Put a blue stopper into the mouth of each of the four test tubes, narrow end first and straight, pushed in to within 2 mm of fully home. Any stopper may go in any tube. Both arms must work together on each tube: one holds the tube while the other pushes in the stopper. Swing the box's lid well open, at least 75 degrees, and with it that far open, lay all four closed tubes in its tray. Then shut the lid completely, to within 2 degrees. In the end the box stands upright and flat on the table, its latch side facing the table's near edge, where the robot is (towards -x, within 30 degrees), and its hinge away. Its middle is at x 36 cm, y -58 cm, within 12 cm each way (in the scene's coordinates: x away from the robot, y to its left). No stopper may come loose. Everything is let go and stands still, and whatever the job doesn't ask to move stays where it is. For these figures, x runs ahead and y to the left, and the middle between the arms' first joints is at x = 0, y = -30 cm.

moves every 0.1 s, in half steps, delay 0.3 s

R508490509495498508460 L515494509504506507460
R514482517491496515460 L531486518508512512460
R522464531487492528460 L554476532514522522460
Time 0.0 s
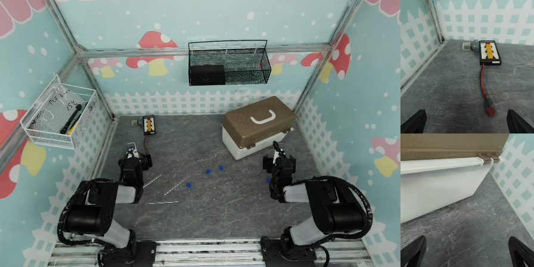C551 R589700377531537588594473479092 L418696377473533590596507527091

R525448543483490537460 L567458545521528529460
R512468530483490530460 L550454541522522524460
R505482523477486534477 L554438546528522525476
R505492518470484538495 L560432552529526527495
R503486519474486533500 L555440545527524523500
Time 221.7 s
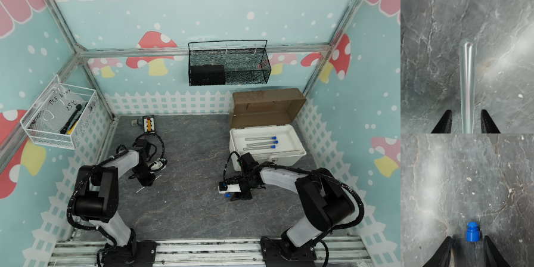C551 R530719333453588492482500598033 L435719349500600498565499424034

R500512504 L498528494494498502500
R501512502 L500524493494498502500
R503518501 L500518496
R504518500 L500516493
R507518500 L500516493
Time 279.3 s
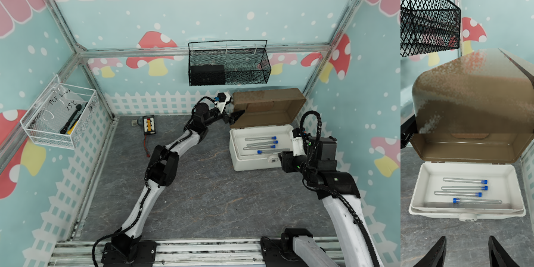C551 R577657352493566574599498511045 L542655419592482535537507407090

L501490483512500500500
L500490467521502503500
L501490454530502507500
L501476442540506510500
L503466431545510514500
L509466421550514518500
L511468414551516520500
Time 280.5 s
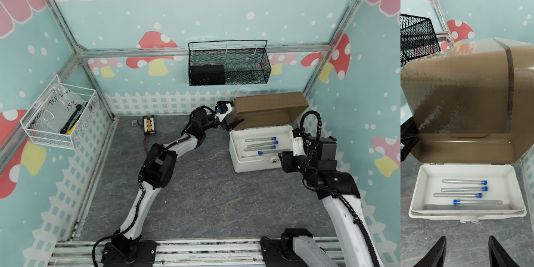C551 R577657352493566574599498511045 L541657407594486529533542415091

L506506420548512524500
L502516425547510522500
L498522430546508520500
L495526437546506516500
L493528441548506512500
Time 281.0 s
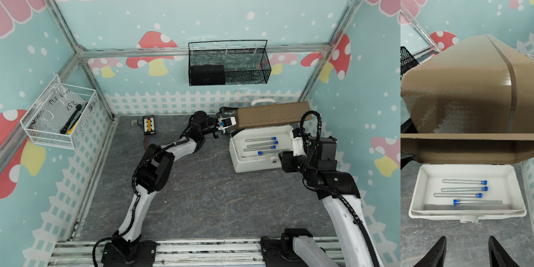C551 R577657352493566574599498511045 L542658395597491523522568430091

L491530446547504510500
L488530448548504507500
L490526452547504506500
L491518453547506503500
L491512456546506501500
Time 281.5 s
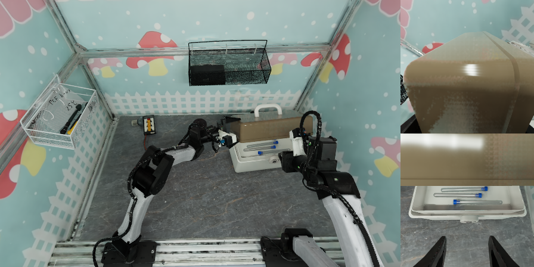C551 R577657352493566574599498511045 L542666386598495519514586451091

L488510460546506501500
L485512465539504501500
L481514470532504501500
L477514472527504502500
L478520474521506503500
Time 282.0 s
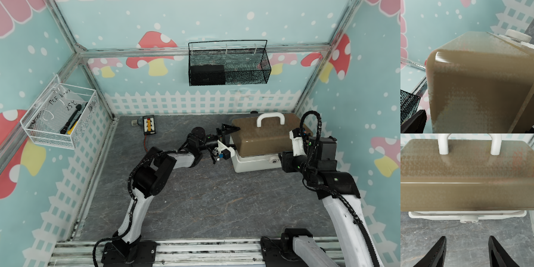C551 R577657352493566574599498511045 L540671380598492517512597477091

L481524474518506505500
L480526477513506506500
L480528480509506506500
L478528484504504507500
L465526487497504507500
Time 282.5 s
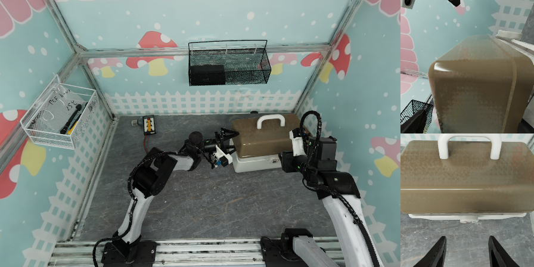C551 R577657352493566574599498511045 L539672376598489515513599493091

L455526489494504506500
L436524489491504508500
L426512488493504504500
L439490487
L447482484
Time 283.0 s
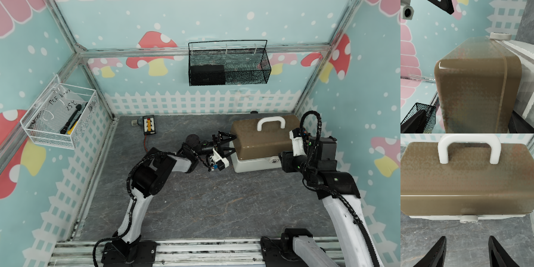C551 R577657352493566574599498511045 L533677375599491514509599494091

L457484480497506499500
L455492479494506502500
L457494485494506502500
L463496486492506503500
L469498484491506501500
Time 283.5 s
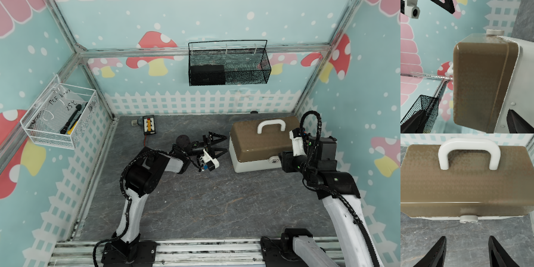C551 R577657352493566574599498511045 L524675374599490514510599497091

L472500482489504502500
L473498484491504501500
L471498485491504501500
L474498488491504501500
L478500488489504502500
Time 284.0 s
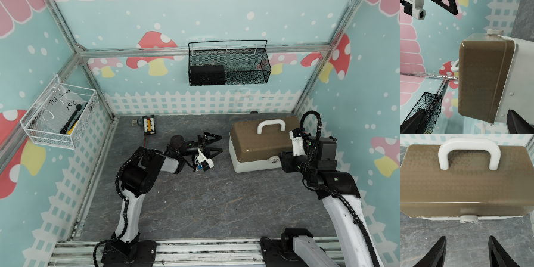C551 R577657352493566574599498511045 L520674373599490513510599497091

L485502488489504502500
L488502489489504502500
L488502489489504502500
L489504490489504502500
L490502492492502503500
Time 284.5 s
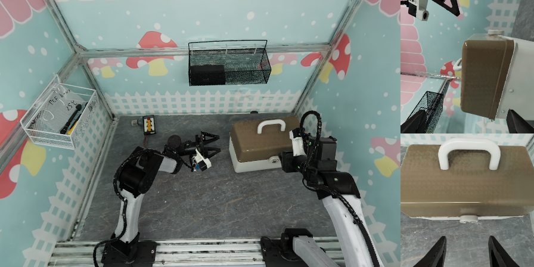C551 R577657352493566574599498511045 L518674373599490513511599497091

L495502496
L499504498
L500506500
L501508502
L501506502
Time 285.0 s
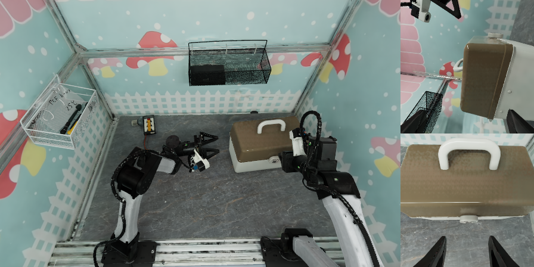C551 R577657352493566574599498511045 L516673372599490512510599495091

hold
hold
hold
hold
R497496525504500500493
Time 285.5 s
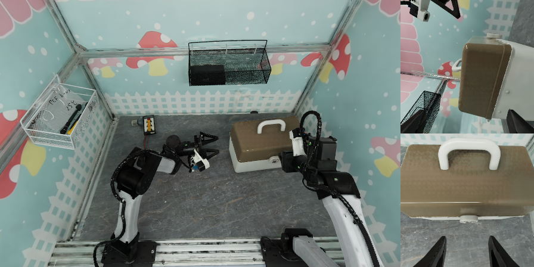C551 R577657352493566574599498511045 L517674372599491512510599493091

R493492552507498500493
R491486579510498501500
R491476596514498500500
R488462600520498501500
R487446601527498502500
R483442603528498503500
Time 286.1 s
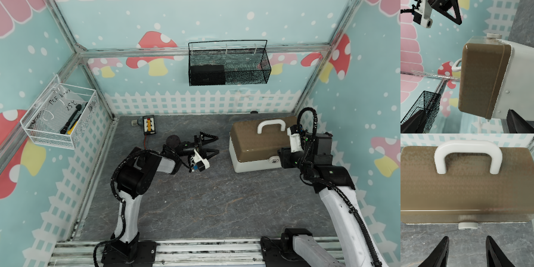C551 R577661360493568573599498511039 L517674372599491512510599493091

R484448601525498503500
R483458596523498502500
R484466593520498501500
R483476585518498503500
R484484579514498503500
